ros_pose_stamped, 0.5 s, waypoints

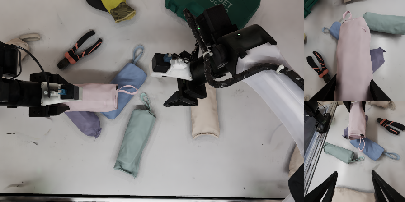R 322 -39 131, -21 69 -70, 97 8 -21, 77. L 304 213 98, 13 -55 -83, -99 -2 -14, 50. Camera 160 -4 737, 21 0 -98, 1 -100 0
right_pose: {position: {x: 0.3224, y: -0.0388, z: 0.1307}, orientation: {x: -0.652, y: -0.651, z: -0.183, w: 0.343}}
right_gripper: {position: 0.0775}
left_pose: {position: {x: 0.3038, y: 0.2126, z: 0.0984}, orientation: {x: 0.668, y: -0.683, z: 0.254, w: 0.151}}
left_gripper: {position: 0.0498}

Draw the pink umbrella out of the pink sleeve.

right_pose: {position: {x: 0.3223, y: -0.0386, z: 0.1307}, orientation: {x: -0.652, y: -0.651, z: -0.183, w: 0.343}}
right_gripper: {position: 0.0770}
left_pose: {position: {x: 0.3168, y: 0.2034, z: 0.1171}, orientation: {x: 0.642, y: -0.687, z: 0.297, w: 0.165}}
left_gripper: {position: 0.0098}
